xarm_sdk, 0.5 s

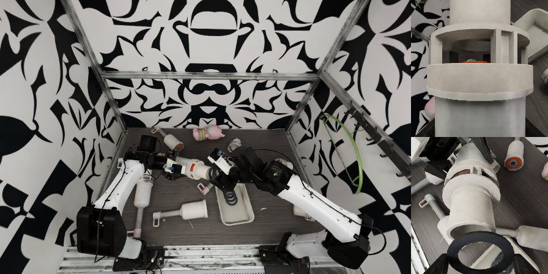R 238 -14 287, 40 56 -73, 81 -58 -1, 64. L 311 118 233, 13 -88 -46, -77 20 -60, 72. Camera -91 66 900, 65 -5 -76, -3 -100 4
right.set_servo_cartesian([237.8, -14.1, 287.3, -179.5, -43.5, 54.2])
right.set_gripper_position(619)
left.set_servo_cartesian([311.1, 118.2, 233.3, -127.5, -41.0, -145.1])
left.set_gripper_position(698)

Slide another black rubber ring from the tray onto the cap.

right.set_servo_cartesian([235.6, -4.1, 300.4, -179.4, -46.7, 56.7])
right.set_gripper_position(557)
left.set_servo_cartesian([311.2, 118.1, 233.0, -127.5, -41.0, -145.2])
left.set_gripper_position(558)
